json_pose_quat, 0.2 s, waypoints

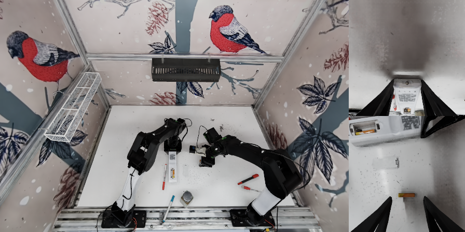R 277 -88 47, 5 37 -93, 99 -16 -1, 60. L 339 77 15, -14 2 -99, 1 -100 -2, 49. Camera -99 85 884, 64 -2 -76, -1 -100 2
{"right": {"position": [0.277, -0.088, 0.047], "rotation": [0.128, -0.749, -0.635, -0.140], "gripper": 0.060}, "left": {"position": [0.339, 0.077, 0.015], "rotation": [0.010, -0.998, -0.004, 0.069], "gripper": 0.049}}

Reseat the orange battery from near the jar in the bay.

{"right": {"position": [0.274, -0.087, 0.032], "rotation": [0.127, -0.747, -0.637, -0.140]}, "left": {"position": [0.348, 0.067, 0.009], "rotation": [-0.005, -0.999, 0.002, 0.047], "gripper": 0.006}}
